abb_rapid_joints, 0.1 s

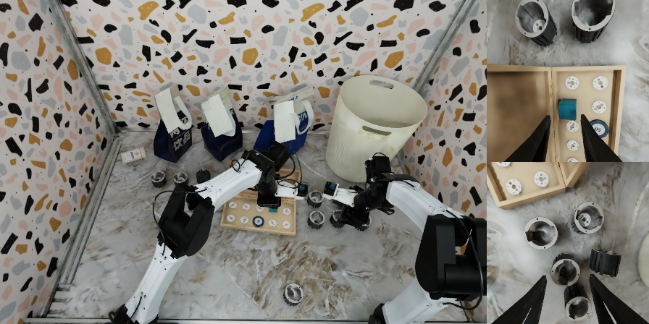R joints -3 97 63 -44 -16 -67, 342 -275 66, 23 27 -94, 90 -42 10, 64. L joints -40 136 118 -56 10 56, 384 -62 60, 11 -32 -94, -98 11 -15, 43. Camera -109 53 868, 63 -1 -78, 0 -100 2
T_ROB_R: MoveAbsJ [-3.0,96.9,63.3,-43.9,-16.3,-67.3], vmax, fine, tool0;
T_ROB_R: g_MoveTo 64.5;
T_ROB_L: MoveAbsJ [-40.5,136.0,118.4,-55.7,10.0,55.8], vmax, fine, tool0;
T_ROB_L: g_MoveTo 42.8;

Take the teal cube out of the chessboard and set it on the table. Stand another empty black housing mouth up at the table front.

T_ROB_R: MoveAbsJ [-3.9,97.4,62.9,-43.7,-17.8,-68.0], vmax, fine, tool0;
T_ROB_R: g_MoveTo 64.6;
T_ROB_L: MoveAbsJ [-40.5,136.0,118.4,-55.7,9.9,55.8], vmax, fine, tool0;
T_ROB_L: g_MoveTo 41.9;
